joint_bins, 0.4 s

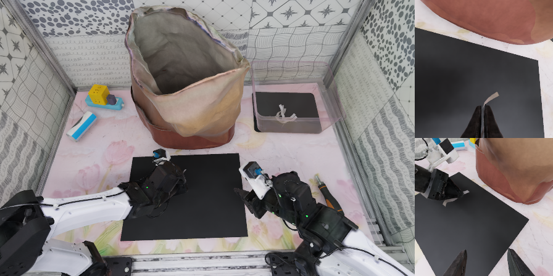R joints 41 32 26 -24 -1 -3, 187 -131 175, 62 59 -52, 70 -72 1, 43. L joints -52 83 37 -2 -19 -55, 262 60 74, 62 -30 -72, 5 -90 42, 3. Camera -88 -40 850, 54 1 -84, -3 -100 -3

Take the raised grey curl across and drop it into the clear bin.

167 151 131 152 130 130 127 123 145 169 81 178 67 0
